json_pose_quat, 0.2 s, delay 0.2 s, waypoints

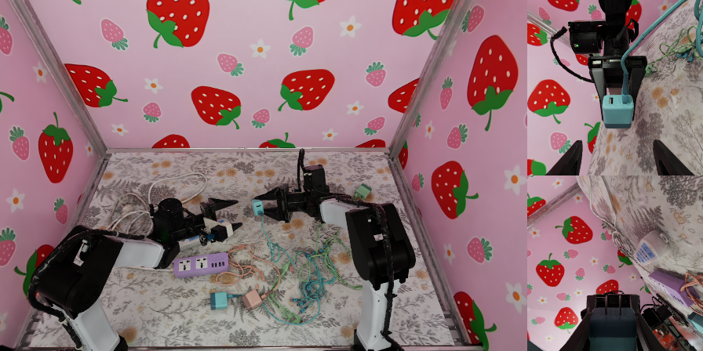R 399 -48 131, 11 96 -27, -58 -16 -80, 39. L 352 24 153, 39 -91 -11, -58 -15 -80, 66. Camera -126 -54 887, 65 0 -76, -1 -100 0
{"right": {"position": [0.399, -0.048, 0.131], "rotation": [0.587, -0.746, 0.277, 0.146], "gripper": 0.039}, "left": {"position": [0.352, 0.024, 0.153], "rotation": [0.073, 0.370, -0.648, 0.661], "gripper": 0.066}}

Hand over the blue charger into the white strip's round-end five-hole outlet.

{"right": {"rotation": [0.586, -0.748, 0.277, 0.145], "gripper": 0.000}, "left": {"position": [0.358, 0.000, 0.151], "rotation": [0.073, 0.371, -0.648, 0.661]}}
